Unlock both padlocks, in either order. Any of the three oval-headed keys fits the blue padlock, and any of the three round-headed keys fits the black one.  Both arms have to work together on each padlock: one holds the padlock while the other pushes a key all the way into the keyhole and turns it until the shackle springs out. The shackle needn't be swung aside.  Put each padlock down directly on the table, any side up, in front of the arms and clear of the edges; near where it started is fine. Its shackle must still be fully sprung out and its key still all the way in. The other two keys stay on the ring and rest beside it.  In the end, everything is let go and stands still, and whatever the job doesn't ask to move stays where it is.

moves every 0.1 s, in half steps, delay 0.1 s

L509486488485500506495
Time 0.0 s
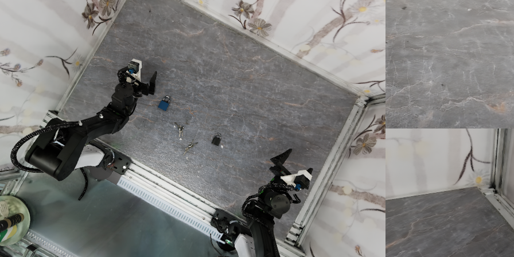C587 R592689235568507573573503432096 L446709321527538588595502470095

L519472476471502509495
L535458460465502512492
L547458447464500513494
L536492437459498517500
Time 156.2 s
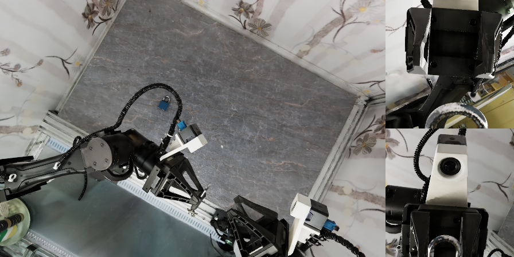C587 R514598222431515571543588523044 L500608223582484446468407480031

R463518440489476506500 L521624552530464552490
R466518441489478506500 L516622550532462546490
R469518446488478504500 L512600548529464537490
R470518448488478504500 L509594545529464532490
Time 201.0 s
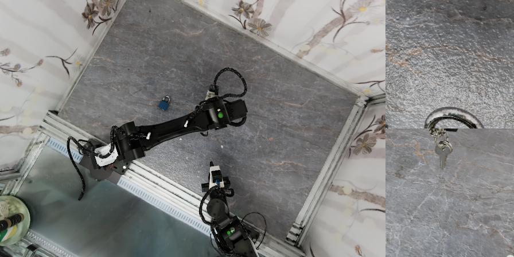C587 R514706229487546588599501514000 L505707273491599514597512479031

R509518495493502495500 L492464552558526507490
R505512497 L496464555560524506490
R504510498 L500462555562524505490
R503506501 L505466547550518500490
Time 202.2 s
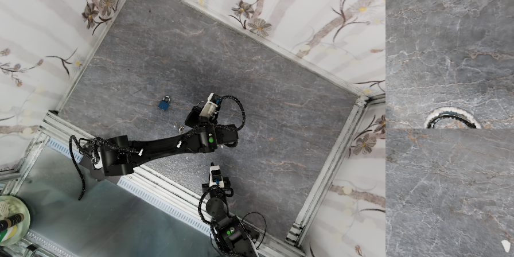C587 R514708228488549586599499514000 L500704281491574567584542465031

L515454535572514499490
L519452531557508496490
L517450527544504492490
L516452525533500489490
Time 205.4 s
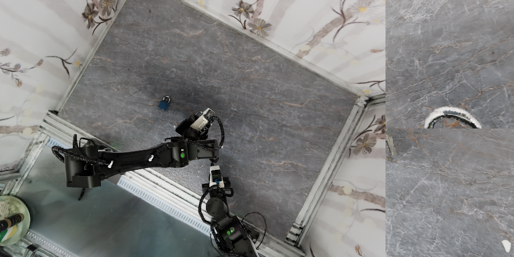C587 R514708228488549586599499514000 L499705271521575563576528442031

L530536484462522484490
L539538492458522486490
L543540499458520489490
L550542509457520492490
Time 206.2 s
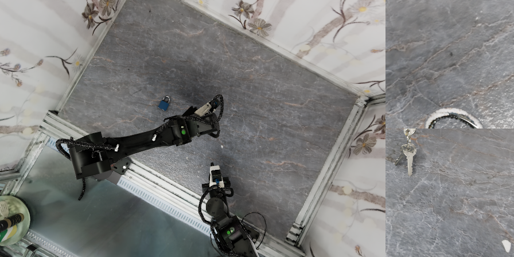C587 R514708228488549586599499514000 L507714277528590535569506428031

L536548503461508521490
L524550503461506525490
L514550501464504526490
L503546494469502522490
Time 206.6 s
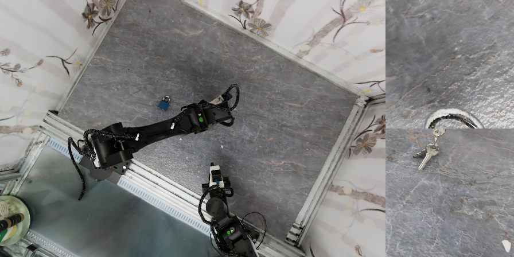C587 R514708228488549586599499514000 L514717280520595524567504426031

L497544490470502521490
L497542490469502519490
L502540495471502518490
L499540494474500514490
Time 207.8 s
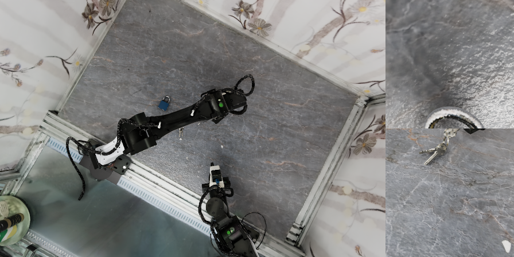C587 R514708228488549586599499514000 L516722282505599509566504425031

L497528490486498503490
L497518495489500501490
L498506496
hold
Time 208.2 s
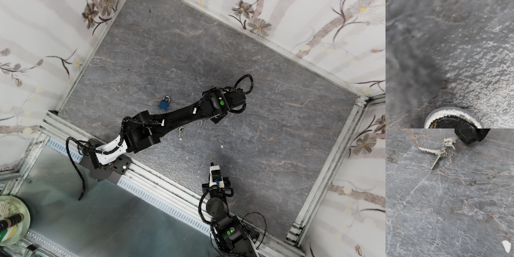C587 R514708228488549586599499514000 L515726281503600503567501425031

hold
hold
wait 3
R495502516509510500500 L499482503500486500490
R489506531518520499500 L498466505500472500490
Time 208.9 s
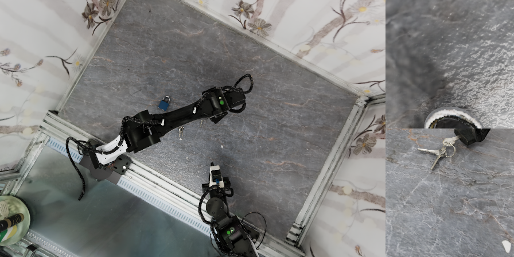C587 R514708229488548587599500513000 L515726281503600503567500425031

R484510559525528500500 L498458513497462499490
R482506576530532502500 L498458517497456499490
R487480577534530509500 L492470515496462500490
R481456587542528514500 L488482516495462503490
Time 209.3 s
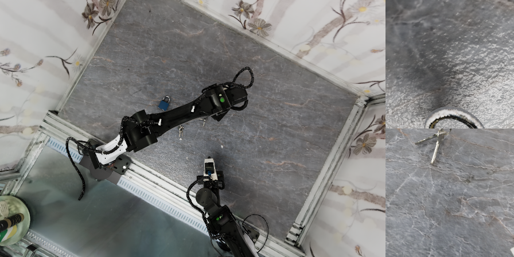C587 R511717237501547588599491504000 L516719284505600503578498438031

R482458589540526515500 L486490512494460506490
R487478577530524509500 L491492512493464504490
R495490575526522506500 L492498514493462504490
R502490572524522503500 L489504513493464504490
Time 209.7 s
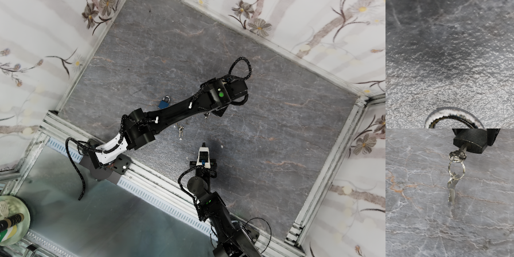C587 R506713250507533594600497494000 L515715286505600502587497451031

R507496567521522500500 L490506510494464506490
R509498541515516499500 L492508507496474505490
R512498530512514498500 L495508503496476505490
R516502525510514497500 L496508500495480503490
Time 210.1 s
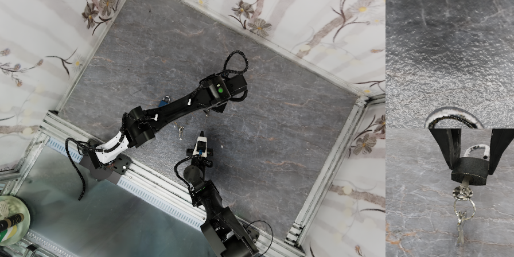C587 R505712260513525596599500487000 L514715288504600502593497463031

R517506527507514496500 L496508502495480503490
R517510523504512495500 L497510504496482502490
R516512516504510495500 L497510504496484502490
R516514512502510495500 L496510502497486504490
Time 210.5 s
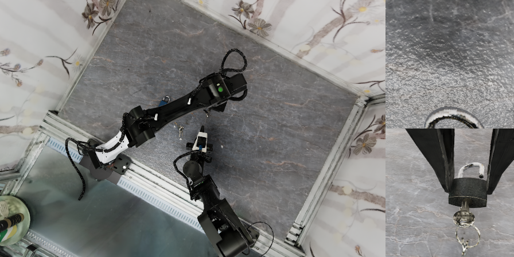C587 R506712265517520596598501483000 L514715288504600501595496469031

R515514510502510495500 L496510502497486504490
R513512511502510495500 L497510504497486504490
R513514511502510495500 L497510504496486502490
R515516506500508496500 L497510504496490502490
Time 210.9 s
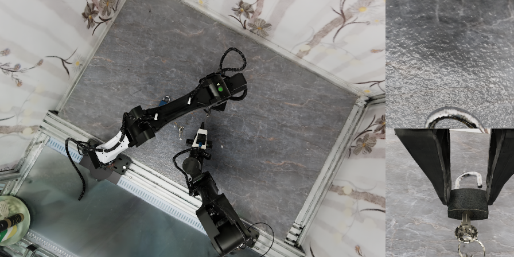C587 R506711268519518597598501480000 L514715288504600500596496473031

R515516499499506494500 L496510502497492504490
R512516493497506495500 L496510502497494504490
R511516492497504495500 L497510499499494503490
R511518492497504495500 L497510499
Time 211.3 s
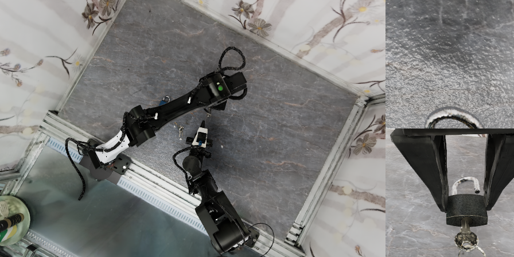C587 R506711269520517596598501479000 L514715288504600500597496476031

R510518493495504496500 L497506499
R510518493495504496500 L497506499
R508512493 L497506499
R505512493 L497506499
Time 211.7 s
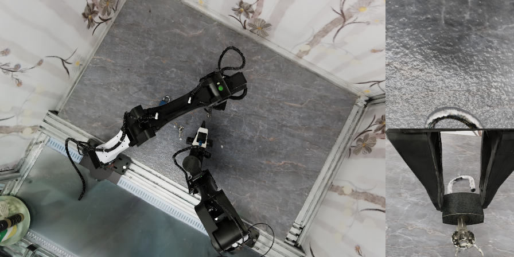C587 R507712269522517596597500478000 L514715288504600500597496477031

R503510494 L497506499
R503508496 L497506499
R501504497 L499504498
hold
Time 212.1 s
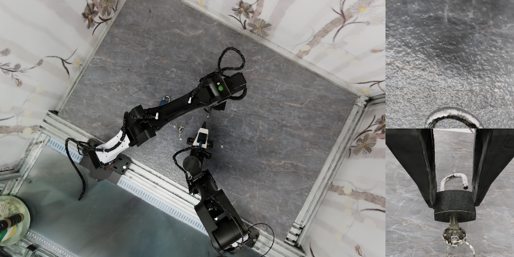C587 R508713268523517596597499477000 L513716288503600499597497477031

hold
hold
hold
hold
hold
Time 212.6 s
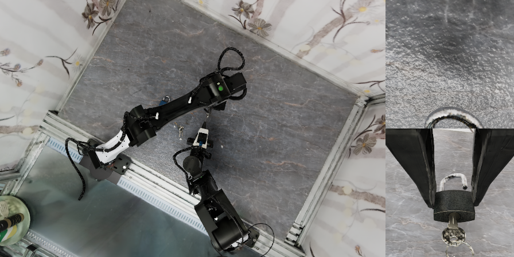C587 R508713268523518596597499477000 L513716288503600500597497477031

R505504518
R512506535
R511506546
R504504550
R494500540501494502500
R489498531500492500500
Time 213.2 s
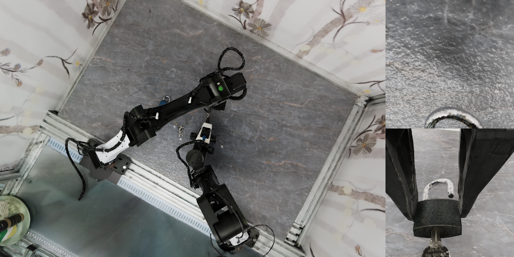C587 R511715274526518595597499474000 L513716288503600500597497477031

R490498528500492500500
R490496524501492502500
R490496524501494502500
R490496524501494502500
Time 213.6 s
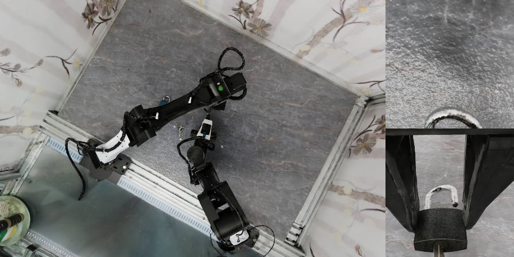C587 R512715276525519595597498475000 L514716288503600500597497477031

R490496528503494501500
R493498529501494502500
R494498526
R492494523501494502500
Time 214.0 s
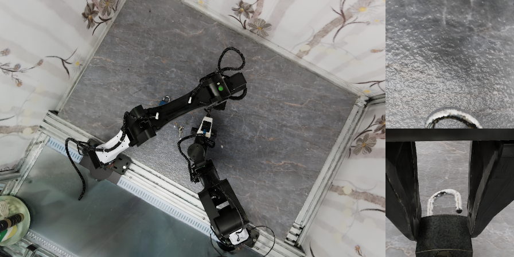C587 R512716279525519595597498475000 L514716289503600500597497477031

R492494518503494501500
R491494516503494501500 L496500497
R490494515503494501500 L498500496
R492492514504494503500 L497500495
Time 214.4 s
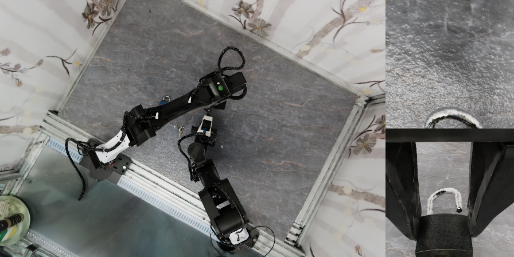C587 R512716279525519595597498475000 L514716289503600501597497477031

R492494514504494503500 L497500495
R493492513 L497500495
R493494508 L497500495
R496494505 L500500491
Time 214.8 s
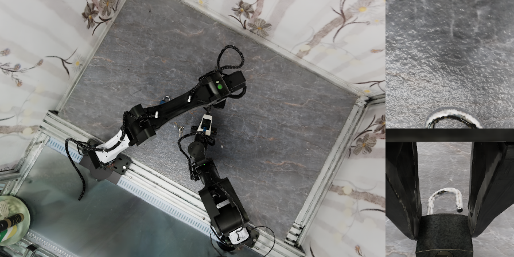C587 R511716281523519595597498477000 L513716290503600502598497478031

R497492504 L500500491
R497492504 L500500491
R497494504 L500500491
R497494504 L500500491
R497494504 L500500491
R497494504 L500500491
R497494504 L500500491
R499494503 L500500491
R499494503 L500500491
R498494501 L500500491
R498494501 L500500491
R498494501 L500500491
R495492491 L501498493
R493490479 L501500493
R491488462 L501500493
R491486450 L501500493
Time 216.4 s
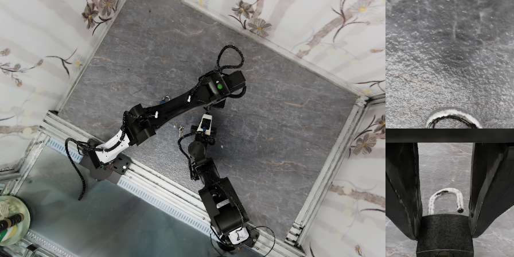C587 R511716280522518596597499478000 L513716290502600501598498478031

R493486445
R496486450 L507498510
R502488462500506500500 L507498521507498496490
R510490463498510501500 L503498535512498496490
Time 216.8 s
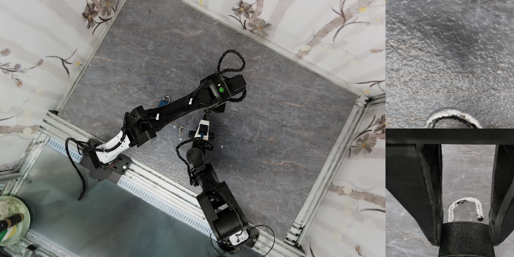C587 R508714276519517597598499481000 L513716284502600494597497476031

R513494461497510499500 L501498540514496497490
R513496457497510499500 L502498538512498498490
R511498458496510497500 L500500534512498498490
R511500458497510499500 L501498527509498500490
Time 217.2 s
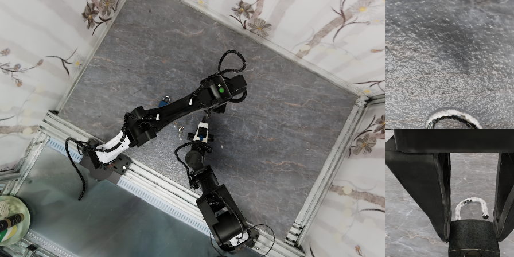C587 R507713273519517597598499481000 L513716286502600496597497477031

R512498459497510499500 L503498519506500499490
R515498465497510499500 L504498507
R518498470497510499500
R518498474497510499500
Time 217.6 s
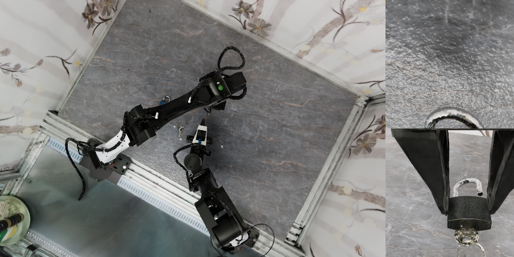C587 R506713271519517597598499481000 L513716288503600499597497477031

R518500474496510500500 L501504497
R518502474496510500500
R518502474496510500500
R516506480495510498500
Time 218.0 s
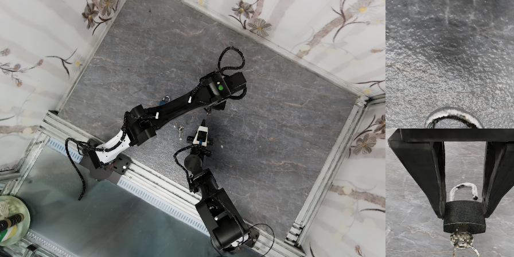C587 R507711270520516597598500480000 L513716288503600499597497477031

R511510487494506497500
R507512492495504496500
R504508495
R502504499
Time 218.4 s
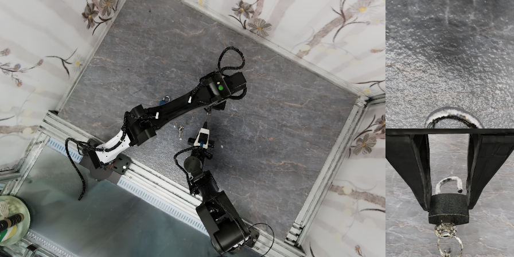C587 R509712268523518596597499476000 L513716288503600499597497477031

hold
hold
R489502488494494501500 L489500501501500502490
R482502476485490501500 L477500503501500506490
R468500470481488503500 L464502506501500506490
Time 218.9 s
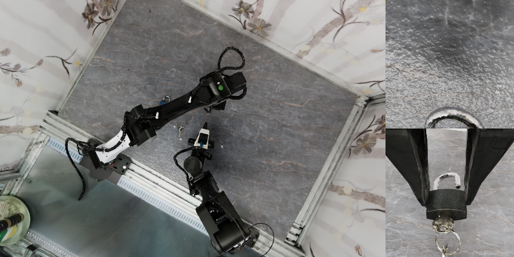C587 R508713266523520595597497477000 L513717288502600499597498477031

R456498474478486505500 L457498509503498505490
R447508478475484504500 L456492515
R445518482471484502500 L464482522507498496490
R440516489471484502500 L471474522509500491490
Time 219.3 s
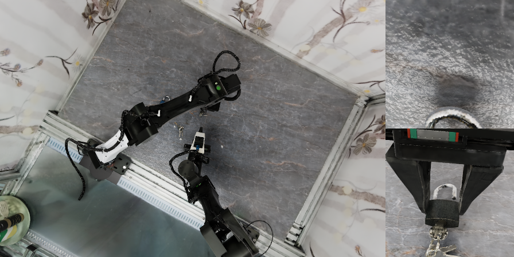C587 R502711262517529594599497483000 L506723288495600496597504477031

R437510493471484505500 L473474521509500491490
R443508495471484505500 L474480519509500491490
R449508494471484505500 L474486519509500491490
R460512494471484505500 L474488519507500492490
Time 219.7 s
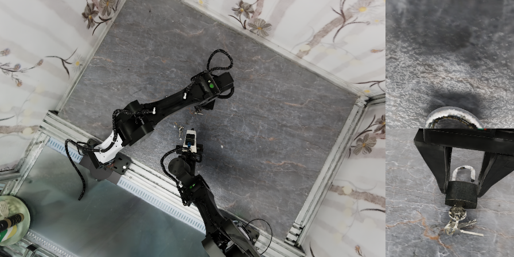C587 R494711261510541591599497490000 L501725289496600496597503477031

R468512495471484505500 L476488520507500492490
R476510497478486505500 L484488518508500493490
R484504500487490505500 L483492514506500494490
R488500502493494504500 L481494510505500497490
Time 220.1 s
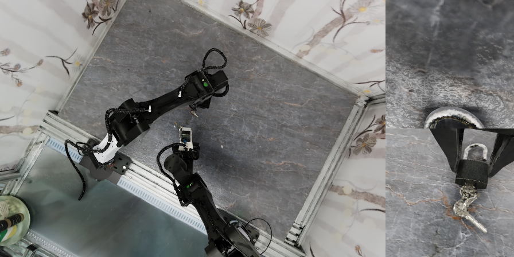C587 R490713260505551586600497496000 L499726291499600498597501477031

R488496504496496505500 L478498510
R488492507498496505500 L476500511
R489488508501496506500 L473504510
R489486508501498506500 L470508512
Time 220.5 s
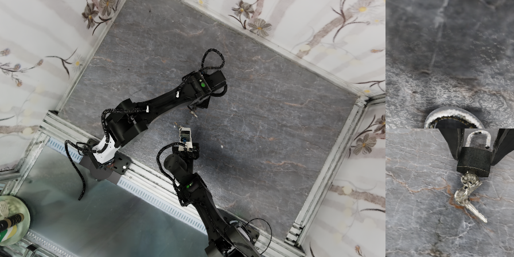C587 R490714260504553585600497498000 L498726291501600498597499476031

R494490506 L467510511
R498492505 L469510510
L471510509503498505490
L473510508504498507490
